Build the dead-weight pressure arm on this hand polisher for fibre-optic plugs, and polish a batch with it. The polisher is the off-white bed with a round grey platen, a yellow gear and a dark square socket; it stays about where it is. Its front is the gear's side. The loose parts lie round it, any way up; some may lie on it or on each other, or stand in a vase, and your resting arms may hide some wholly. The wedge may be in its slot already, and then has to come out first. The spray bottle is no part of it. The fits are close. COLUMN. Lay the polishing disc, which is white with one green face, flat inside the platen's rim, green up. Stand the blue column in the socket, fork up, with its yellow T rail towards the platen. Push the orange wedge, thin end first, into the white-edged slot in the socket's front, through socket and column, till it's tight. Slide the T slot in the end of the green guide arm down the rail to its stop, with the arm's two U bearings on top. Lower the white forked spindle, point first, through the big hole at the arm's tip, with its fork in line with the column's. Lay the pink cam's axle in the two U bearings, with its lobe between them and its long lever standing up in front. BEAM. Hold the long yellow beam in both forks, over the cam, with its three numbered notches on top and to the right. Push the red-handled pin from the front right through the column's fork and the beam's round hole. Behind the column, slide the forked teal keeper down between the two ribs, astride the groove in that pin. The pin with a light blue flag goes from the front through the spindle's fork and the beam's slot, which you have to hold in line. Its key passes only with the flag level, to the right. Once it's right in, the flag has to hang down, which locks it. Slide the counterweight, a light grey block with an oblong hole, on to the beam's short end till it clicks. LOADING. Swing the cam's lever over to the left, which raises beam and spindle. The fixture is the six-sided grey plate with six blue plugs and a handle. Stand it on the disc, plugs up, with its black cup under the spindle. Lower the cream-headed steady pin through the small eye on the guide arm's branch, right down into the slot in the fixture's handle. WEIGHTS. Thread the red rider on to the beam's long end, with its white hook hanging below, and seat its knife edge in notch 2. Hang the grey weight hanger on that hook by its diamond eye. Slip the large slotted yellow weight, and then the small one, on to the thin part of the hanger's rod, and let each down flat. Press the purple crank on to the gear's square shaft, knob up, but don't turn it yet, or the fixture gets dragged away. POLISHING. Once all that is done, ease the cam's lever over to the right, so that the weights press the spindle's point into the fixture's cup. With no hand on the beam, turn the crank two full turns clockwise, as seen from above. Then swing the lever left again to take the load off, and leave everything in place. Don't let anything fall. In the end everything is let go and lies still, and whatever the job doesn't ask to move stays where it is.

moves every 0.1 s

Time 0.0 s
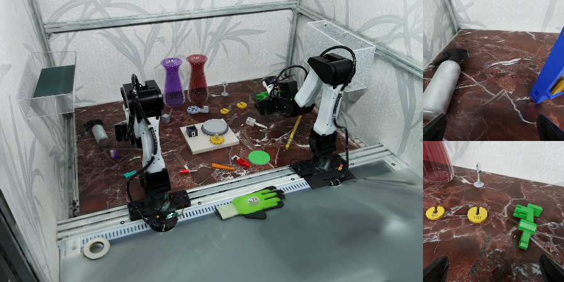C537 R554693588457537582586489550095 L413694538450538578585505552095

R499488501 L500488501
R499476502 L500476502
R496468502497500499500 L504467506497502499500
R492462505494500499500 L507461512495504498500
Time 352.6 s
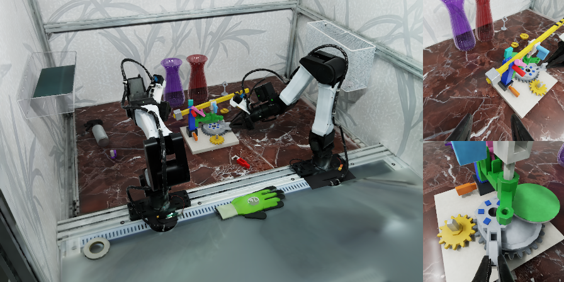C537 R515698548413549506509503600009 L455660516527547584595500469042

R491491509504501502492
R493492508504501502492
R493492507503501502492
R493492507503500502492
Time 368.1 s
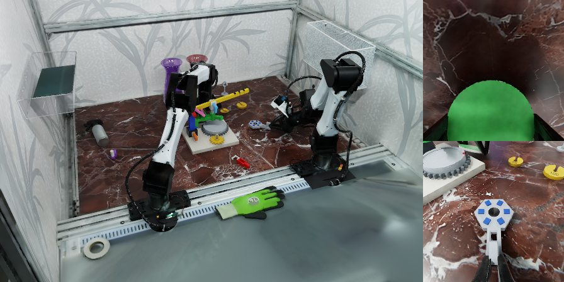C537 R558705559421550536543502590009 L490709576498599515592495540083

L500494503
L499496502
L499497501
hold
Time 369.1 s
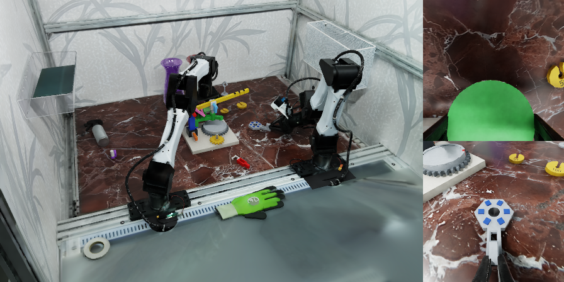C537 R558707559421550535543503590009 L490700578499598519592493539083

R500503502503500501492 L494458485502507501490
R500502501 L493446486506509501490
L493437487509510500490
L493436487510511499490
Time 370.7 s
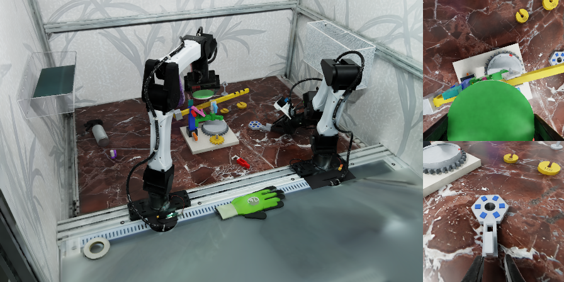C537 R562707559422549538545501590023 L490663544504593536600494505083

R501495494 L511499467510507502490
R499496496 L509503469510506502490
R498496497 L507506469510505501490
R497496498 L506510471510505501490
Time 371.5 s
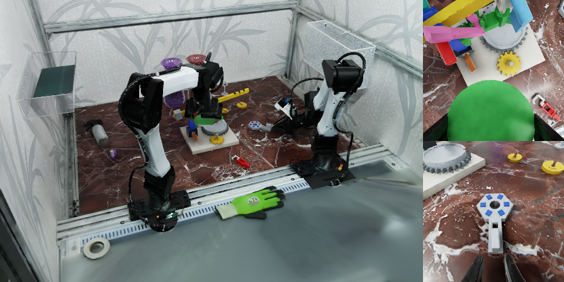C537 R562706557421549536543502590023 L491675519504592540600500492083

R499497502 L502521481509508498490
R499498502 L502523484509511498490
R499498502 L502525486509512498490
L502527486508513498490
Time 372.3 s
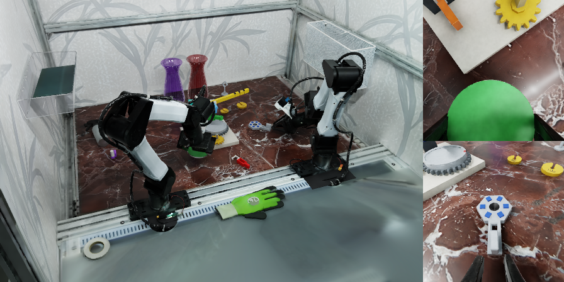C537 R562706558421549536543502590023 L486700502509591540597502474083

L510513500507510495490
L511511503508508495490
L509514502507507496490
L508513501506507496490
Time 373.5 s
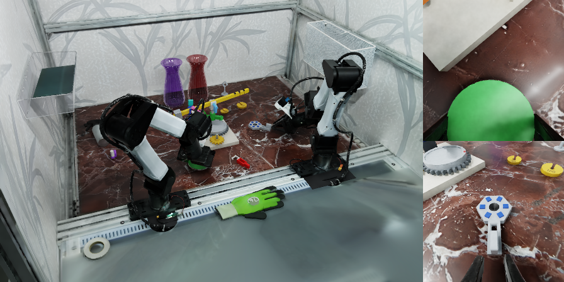C537 R562705558421549536543502590023 L486711501515589543594500466083

L506505502503503498490
L506503502503503498490
L506501502503503498490
L506499501503503498490
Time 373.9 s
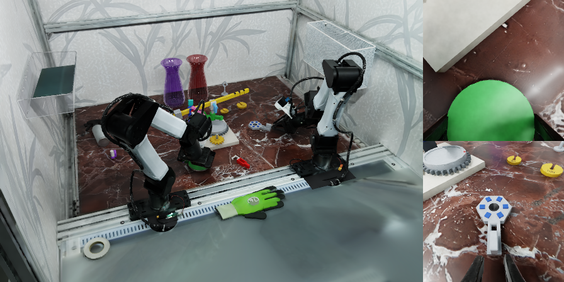C537 R562705558421549536543502590023 L486712501515589543594500466083

L505499501503503498490
L505499501503503498490
L505500500503503498490
L505499500502503499490
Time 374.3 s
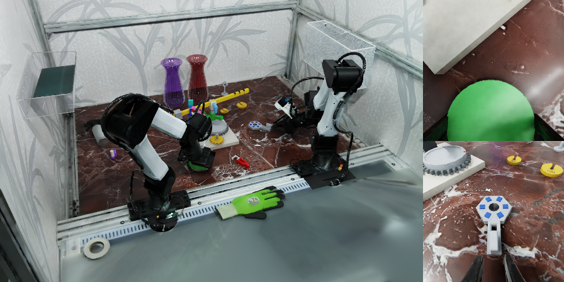C537 R562705558421549536543502590023 L487712501516588544594500466083

L503499500501503499490
hold
hold
hold
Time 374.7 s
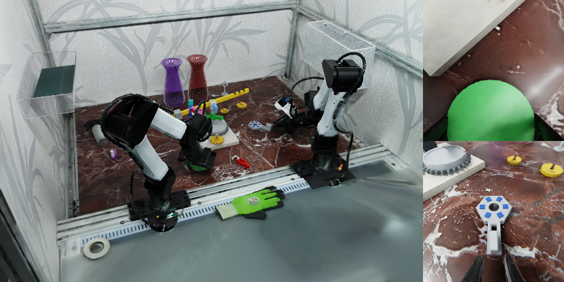C537 R562705558421549536543502590023 L487712501517588545593500463083

hold
hold
L500500500501499500514
L500500500500499500512
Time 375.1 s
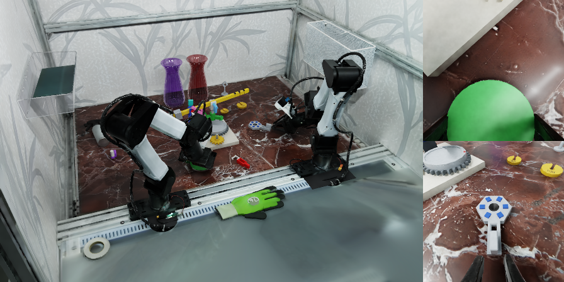C537 R562705558421549536543502590023 L488712501518588545593499463088

L499500500500499500511
hold
hold
hold
L498496498
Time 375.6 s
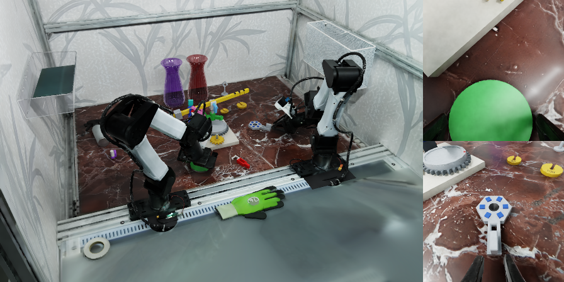C537 R562705558421549536543502590023 L488712501519587545593499463094

L497492496
L496486493
L495483491
L491473496500498499500
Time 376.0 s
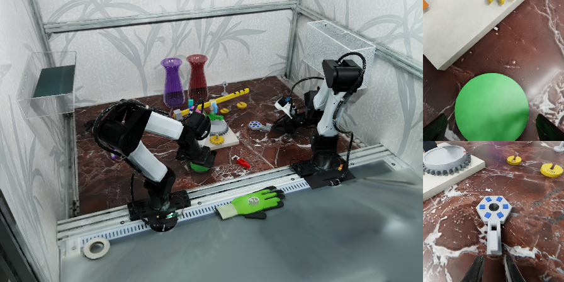C537 R562705558421549536543502590023 L487708499519587546593499463094

L488464502501497496500
L489466505501497495500
R499495495500498499500 L486468510502499494500
R497490490500496498500 L485472512503501493500
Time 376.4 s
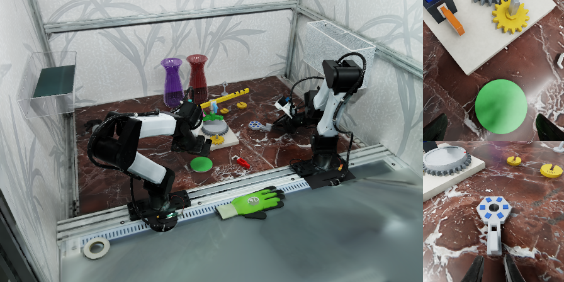C537 R562704558421548537542501591023 L482697503521583551595494469094

R495487487499495497500 L485471516504502492500
R483489482498492496500 L488467517508504492500
R472493476496490494500 L490465517510505493500
R465494474495490494500 L489464516512505493500
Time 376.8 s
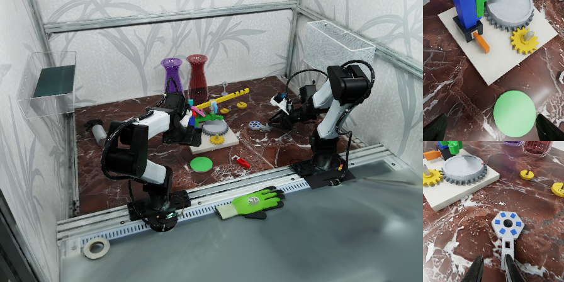C537 R555698553418549530532495595023 L475690508525578558596489473094

R476497483495495495500 L494470512509506495500
R478497486495497496540 L493469511510506496500
R476497485496497496540 L491467511512506497500
R468492481498495496540 L485463513514504497500
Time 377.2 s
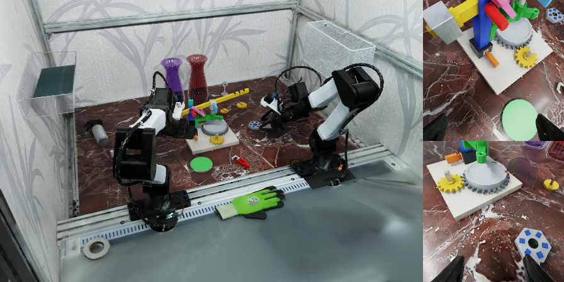C537 R545696546418553521522495597067 L470682512528571565595488473094

R476493487498498497532 L490468510512505498500
R476495490499500498522 L491466509513505499500
R474497489499500499506 L489465507514505500500
R466495485500498500500 L483459508517504501500
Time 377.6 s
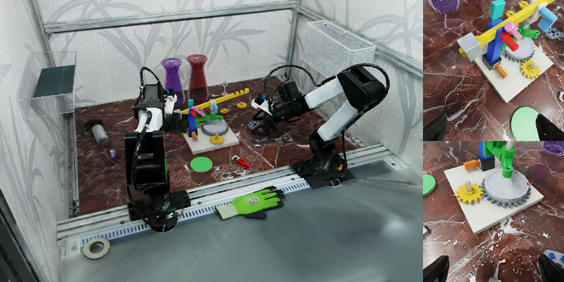C537 R536694540417554515515495599093 L463675514527563572596489473094

R473494492 L489465507514505501500
R472495495501500502500 L490465505514505503500
R469495493502500503500 L489465503515505504500
R462496487502499504500 L483460502517503505500
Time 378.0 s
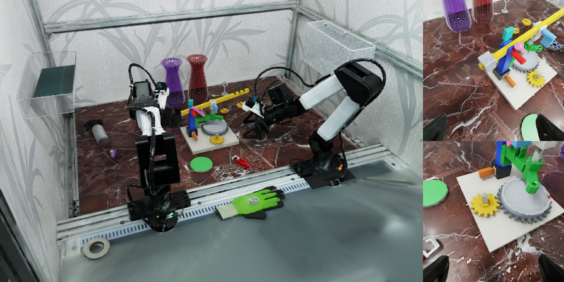C537 R528694535417555511511496599093 L458669515526557578596493473094

R470494491502500505500 L489465502515504504500
R470493492502501506500 L498474503510506503500
R468494490502501507500 L505482503507507502500
R462496482502499507500 L505485503505505501500
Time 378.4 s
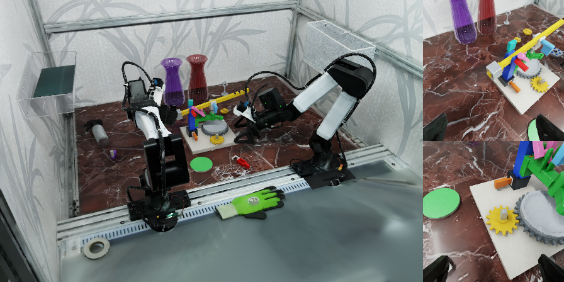C537 R518696527415553506505496600093 L455663515525550583596498472094

R470495488502501507500 L503485503505504501500
R471492488501502508500 L502486503505503501500
R470492485501502509500 L502486503505503501500
R467496476500500509500 L501488503504502501500
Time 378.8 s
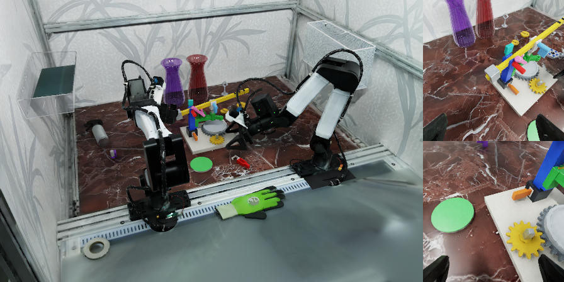C537 R510697519413550503501496600093 L456661515527548584595499470094

R474496483500500508500 L500493502503502501500
R476495484499501509500 L500496501
R475494481499501510500
R474496475498501510500
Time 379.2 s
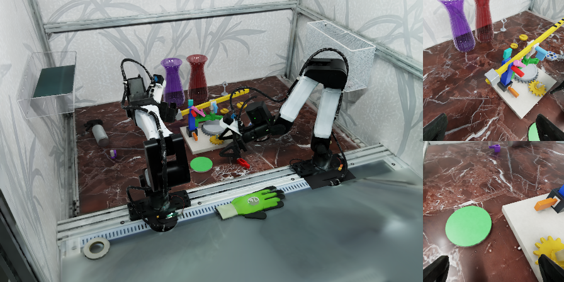C537 R504699512412547500499497600093 L456659516527546584595500469094

R477496477498500509500
R479497487499502509500
R481498494499503508500
R483501495499503507500
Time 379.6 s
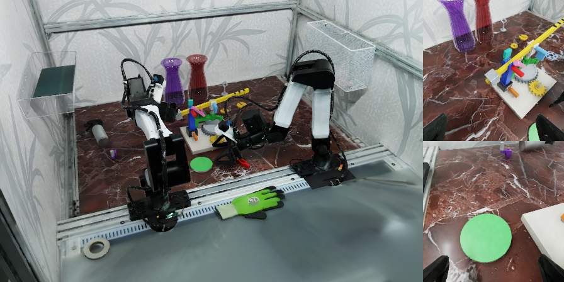C537 R498701504410543496496500600093 L456659516527546584595501469094

R486501496499503506500
R487500496500502506500
R489499497500502505500
R490499497500502505500
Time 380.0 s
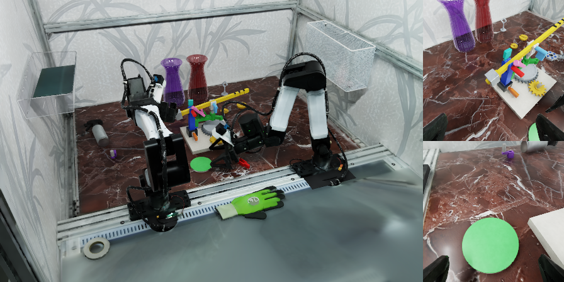C537 R495703502409540496496500600093 L456659516527546584595501469094

R491501497500502504500
R492503497500501504500
R493502498500501503500
R495500500500502503500
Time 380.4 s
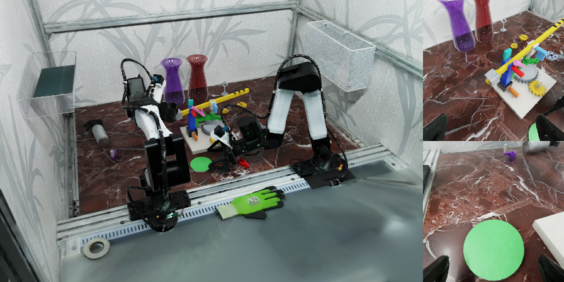C537 R494704501408539496496500600093 L456659516527546584595501469094

R496497500500502503500
R497498501
R498500501
R498500501
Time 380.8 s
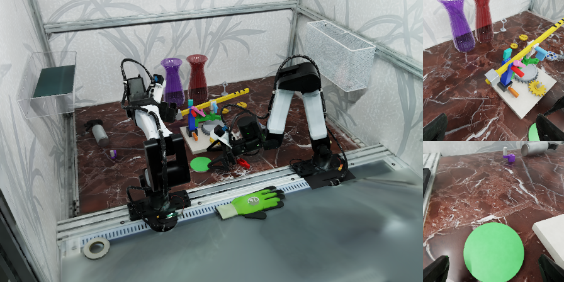C537 R493704501408538497496500600093 L456659516527546584595501469094

hold
hold
hold
hold
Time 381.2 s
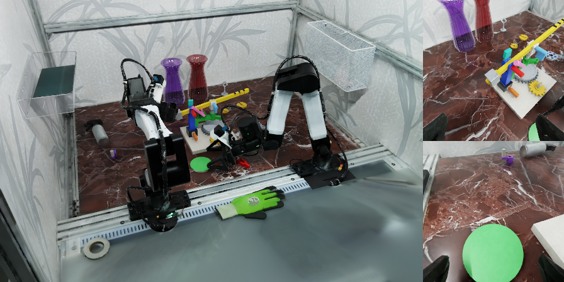C537 R493704501407537498497500600093 L456659516527546584595501469094

hold
hold
hold
R495506499
R490510499
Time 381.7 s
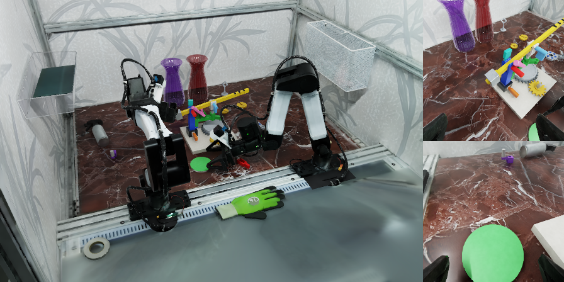C537 R492704501407537498497500600093 L456659516527546584595501469094

R491509499
R491506499
R492503500
R491504500
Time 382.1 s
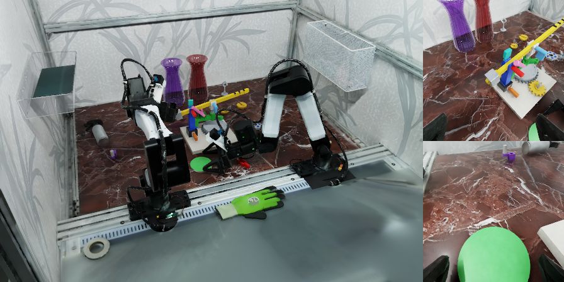C537 R489707501407537497497500600093 L456659516527546584595501469094

R493505500
R496503500
R497502500
R497503500
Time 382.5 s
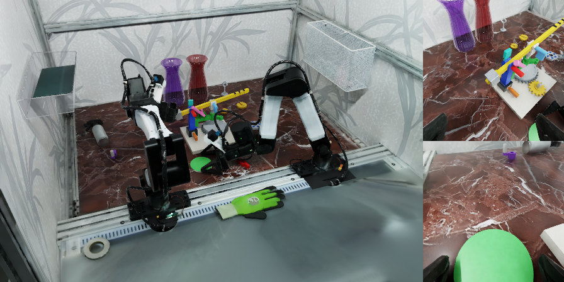C537 R487708501407537497497500600093 L456659516527546584595501469094

R496505500
R497506500
R498503500
hold
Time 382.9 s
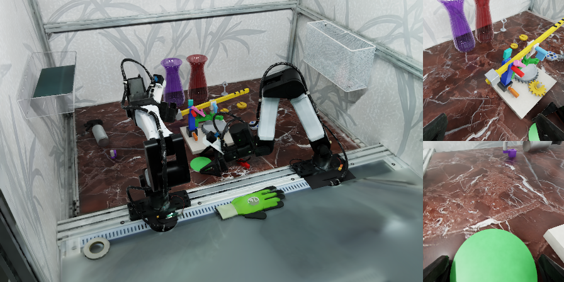C537 R486710501407537497497500600093 L456659516527546584595501469094

hold
hold
R500500500499500500460
R500500500499500500460
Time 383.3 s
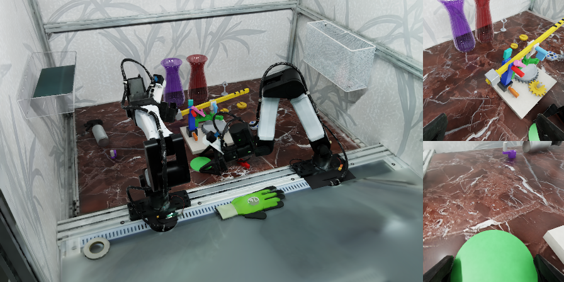C537 R486710501407537497497500600083 L456659516527546584595501469094

R501500500500500500460
R500500500500500500460
R500500500500500500460
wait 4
R500496500
R500491501
R504472507500502500490
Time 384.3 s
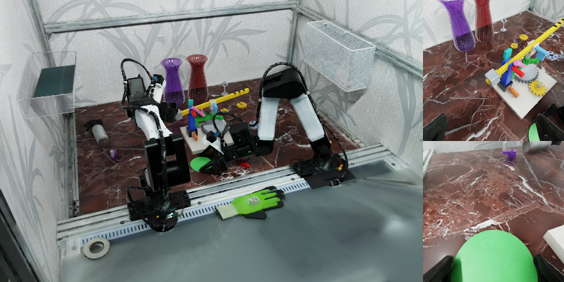C537 R486710501407537497497501600083 L456659516527546584595501469094

R508453513500504500490
R521445526500508500490
R534455537500512498490
R544483541499514494490
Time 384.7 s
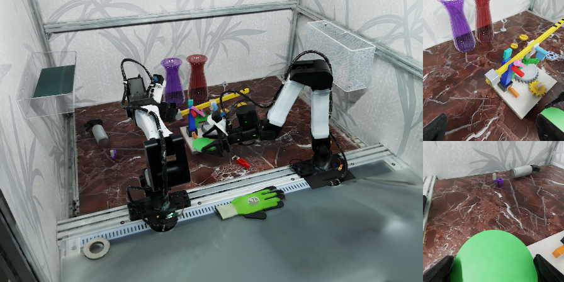C537 R490689507405530504504500600083 L456659516527546584595501469094

R545501537499514491490
R542505531499512491490
R540504532499513493490
R539502534499514496490
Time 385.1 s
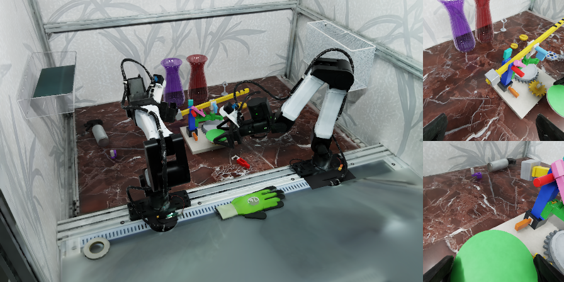C537 R500688516407534515516500599083 L456659516527546584595501469094

R538505534499515496490
R536510536499516496490
R533511538499516497490
R530512537500516498490
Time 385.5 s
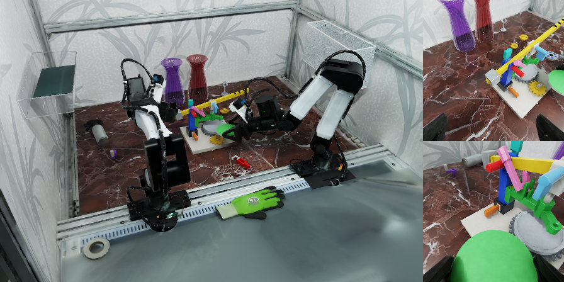C537 R512690529413537531533500594083 L456659516527546584595501469094

R526512534500515499490
R520507531501513501490
R513503523501510502490
R510503520501508502490
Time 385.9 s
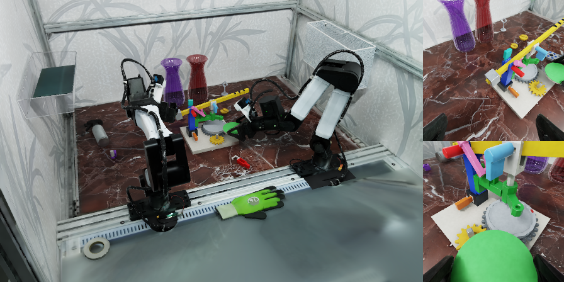C537 R517693537418539541545500589083 L456659516527546584595501469094

R508503518501507502490
R507502516501506502490
R503502514501505501490
R500501512501504502490
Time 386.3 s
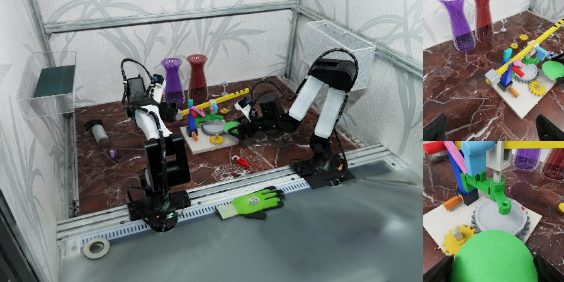C537 R518695541420539545549500587083 L456659516527546584595501469094

R498501512501504502490
R498497511501503503490
R495492511502502504490
R493491511502502504490
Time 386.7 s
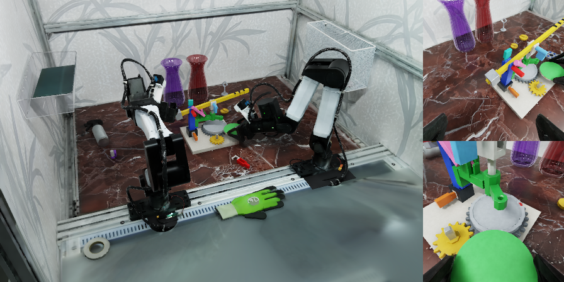C537 R518698543421540546550500586083 L456659516527546584595501469094

R491494510502501503490
R492496509502501503490
R494495508502501503490
R497493506502501503490
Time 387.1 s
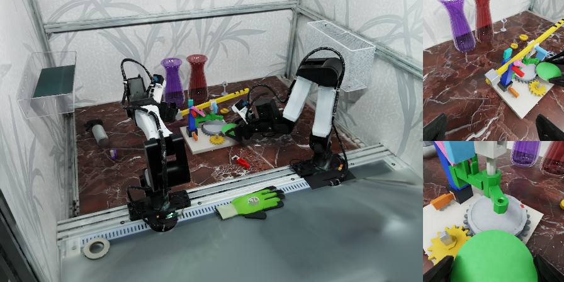C537 R516699544421540546550500586083 L456659516527546584595501469094

R498490506502501503490
R498490506502501503490
R498491505502501503490
R499491505502501503490
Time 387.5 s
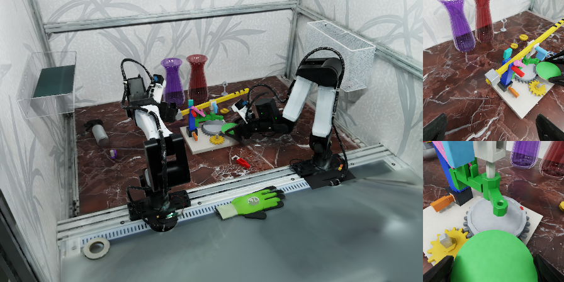C537 R515698544421539547551500586083 L456659516527546584595501469094

R499493505
R499494503
R499496501
R500498500
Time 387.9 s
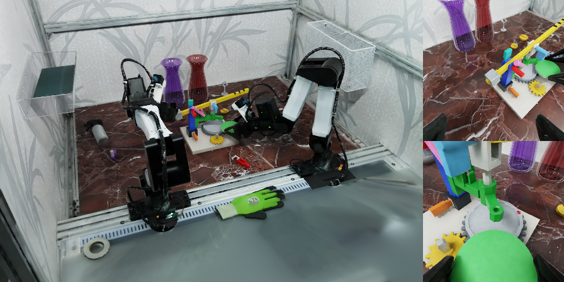C537 R515697545420537548551500586083 L456659516527546584595501469094

hold
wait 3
R495502503
R490504506
R486505508
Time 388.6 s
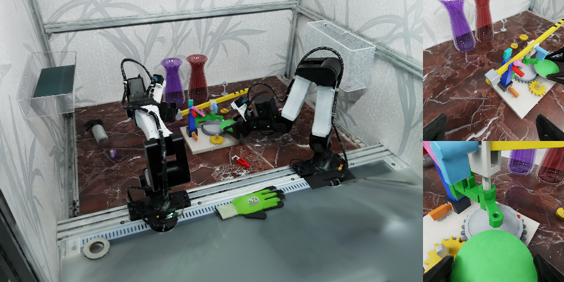C537 R513697547420536548551500586083 L456659516527546584595501469094

R485509508499500500490
R490509505
R491508505
R492507505
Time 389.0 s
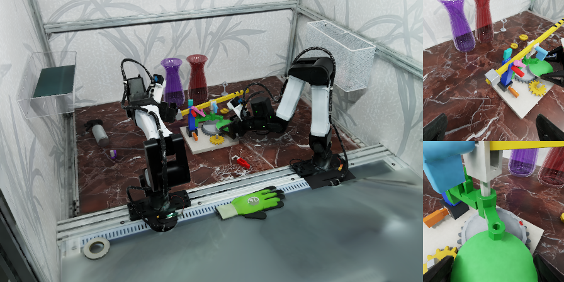C537 R510698548420535548552500586083 L456659516527546584595501469094

R493506504
R494508504
R494509503
R492509504
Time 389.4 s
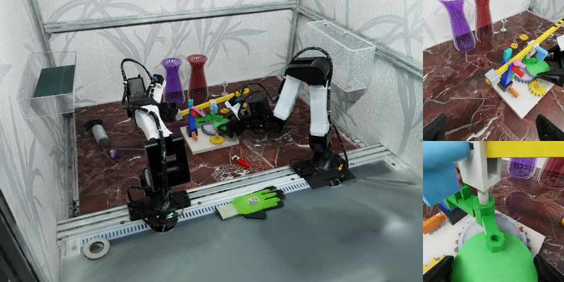C537 R508697550420534549552500585083 L456659516527546584595501469094

R494508502
R497509501
R499512500
R500514499498500497490
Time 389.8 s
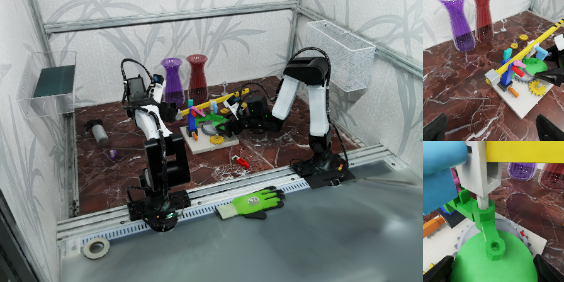C537 R506698551420534549552500585083 L456659516527546584595501469094

R499513499
R499510500
R499508499
R499507499
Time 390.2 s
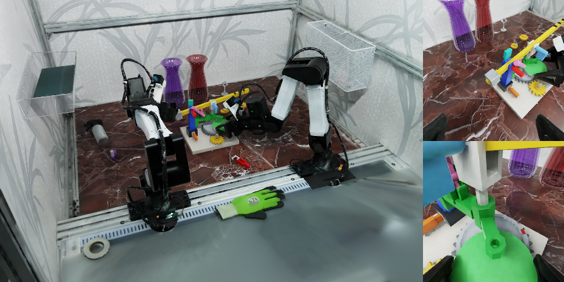C537 R506699551420535549552500585083 L456659516527546584595501469094

R499507499
R499507499
R500507499
R500505499
R500502499
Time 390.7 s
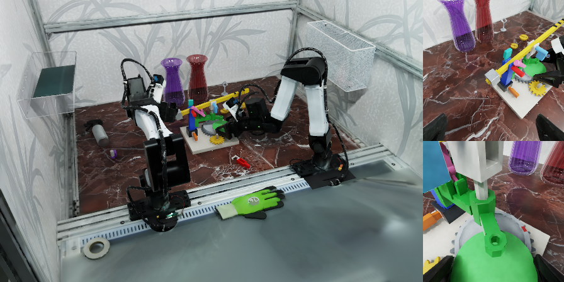C537 R506700551421537549552500585083 L456659516527546584595501469094

hold
hold
R500501500500500500514
R500501500500500500510
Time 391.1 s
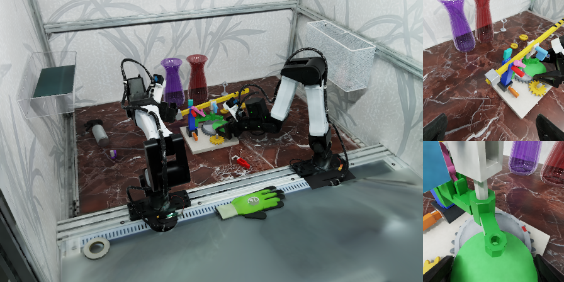C537 R506700551420536549552500585088 L456659516527546584595501469094

R500500500500500500509
R500501499
R500502499
R500502499
R506502496
R512502492
R517502489
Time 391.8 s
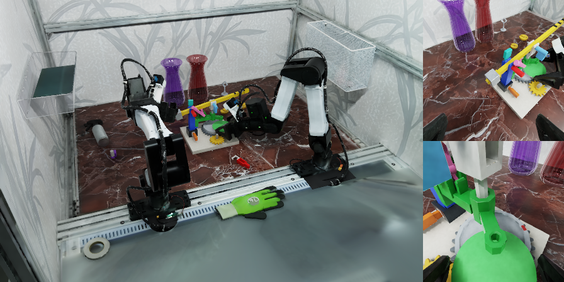C537 R508701550421537548552500585092 L456659516527546584595501469094

R520501486
R514495491
R511492492
R511493492
